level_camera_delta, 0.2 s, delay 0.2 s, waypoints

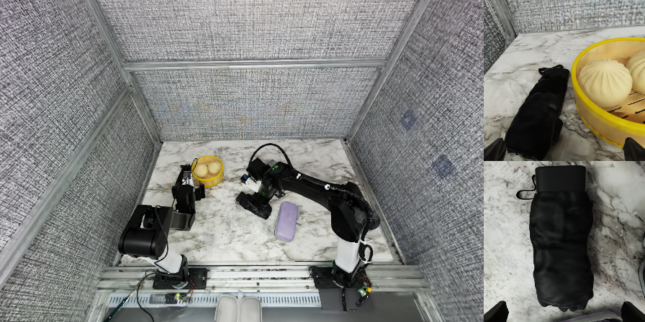R 66 786 429, -16 98 13, 59 -1 81, 90. L -268 802 524, -20 35 91, 98 14 17, 92. Camera 885, -2 77 64, 100 2 0

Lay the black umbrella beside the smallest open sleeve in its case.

R489507504501494503500 L500500500
